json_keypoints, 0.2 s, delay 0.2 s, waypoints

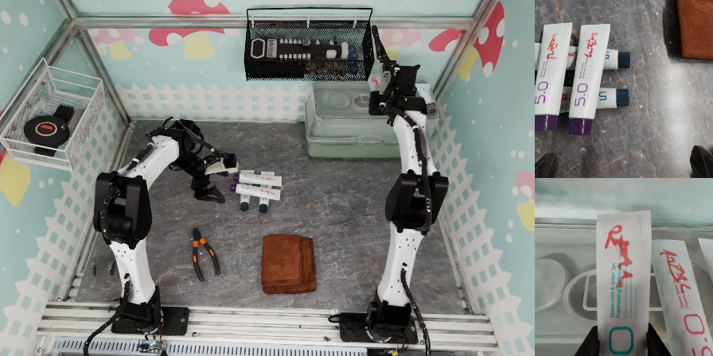R 623 -340 247, 79 2 -62, 4 -100 2, 31. L 366 139 124, -6 -60 -80, -100 0 8, 93. Camera -167 -17 970, 56 2 -83, 3 -100 0
{"right": {"points": [529.0, -342.7, 320.8, 622.3, -314.5, 246.2, 624.5, -365.9, 247.3]}, "left": {"points": [373.8, 210.5, 219.9, 310.1, 138.6, 128.4, 422.6, 138.4, 119.9]}}

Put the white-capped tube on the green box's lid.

{"right": {"points": [537.7, -340.0, 288.0, 629.3, -311.2, 213.3, 633.2, -351.2, 213.5]}, "left": {"points": [374.8, 210.8, 221.0, 310.1, 139.8, 129.3, 423.5, 138.8, 120.5]}}
